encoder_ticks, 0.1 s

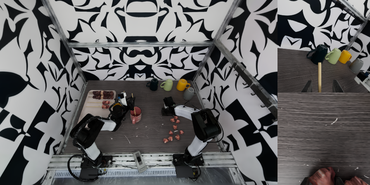R joints 18 100 53 -20 6 13, 359 -208 16, 41 2 -91, 6 -100 1, 38. L joints -31 98 33 67 -2 -25, 390 69 188, 86 -51 2, -47 -77 43, 31. Camera -128 41 909, 62 -2 -78, -2 -100 1
2254,3187,2648,1821,2122,2198,38,1695,3158,2425,2808,2028,1759,31

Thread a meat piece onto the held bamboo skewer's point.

2254,3187,2647,1823,2122,2196,36,1694,3161,2425,2793,2026,1760,30
